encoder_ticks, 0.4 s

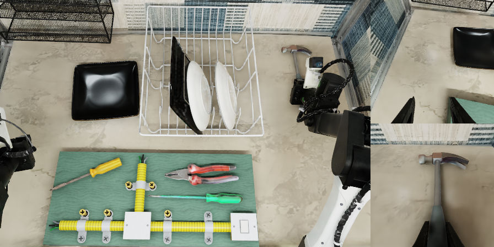R joints -14 127 67 28 -11 -7, 548 -410 17, 85 -1 -53, -2 -100 0, 22. L joints 13 53 39 -26 3 1, 296 364 175, 74 13 -66, 17 -98 1, 44. Camera 14 -6 881, 42 -3 -91, -3 -100 2
1890,3497,2815,2371,1918,1973,22,2193,2657,2494,1755,2080,2064,44

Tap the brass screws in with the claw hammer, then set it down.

1887,3261,2694,2275,1897,1895,0,2193,2657,2494,1755,2080,2064,44
